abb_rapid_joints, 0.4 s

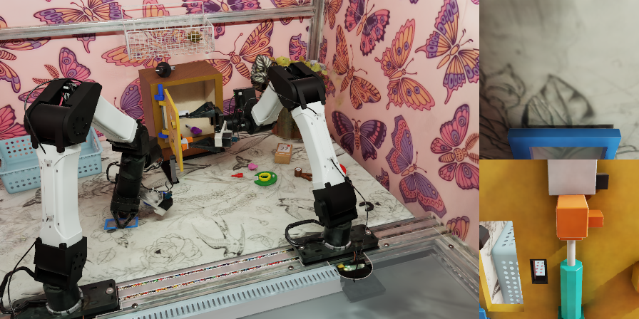R joints 10 127 73 36 -81 -106, 429 -57 151, -3 100 -3, 2 3 100, 90. L joints -36 106 61 -53 -15 63, 250 175 16, 4 27 -96, -99 16 1, 39. Camera -685 148 715, 82 -26 -51, -30 -95 0
T_ROB_R: MoveAbsJ [10.4,127.2,73.3,36.0,-81.2,-106.2], vmax, fine, tool0;
T_ROB_R: g_MoveTo 90.2;
T_ROB_L: MoveAbsJ [-35.8,106.5,61.1,-52.6,-14.9,62.8], vmax, fine, tool0;
T_ROB_L: g_MoveTo 39.5;

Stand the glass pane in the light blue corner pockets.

T_ROB_R: MoveAbsJ [7.1,115.6,65.1,25.6,-82.0,-101.4], vmax, fine, tool0;
T_ROB_R: g_MoveTo 93.4;
T_ROB_L: MoveAbsJ [-37.9,90.4,58.4,-50.1,-11.0,68.2], vmax, fine, tool0;
T_ROB_L: g_MoveTo 0.0;
